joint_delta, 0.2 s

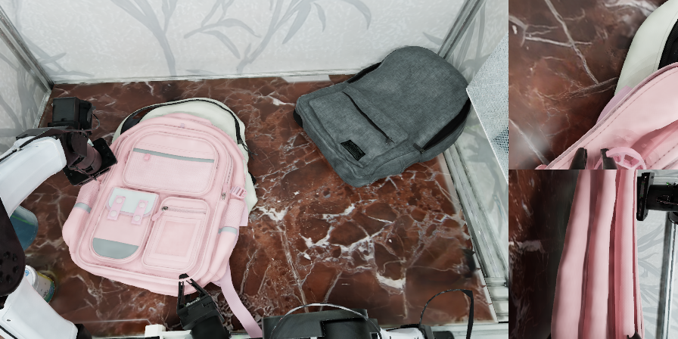R joints 92 128 47 65 63 -76, 139 115 65, 89 44 -13, 11 7 99, 41. L joints 2 107 73 -35 -9 -29, 413 341 69, 33 16 -93, 52 -85 3, 9. Camera -7 -26 789, 48 0 -87, -4 -100 -2

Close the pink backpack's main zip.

R500500500500500500460 L500503497495510502516
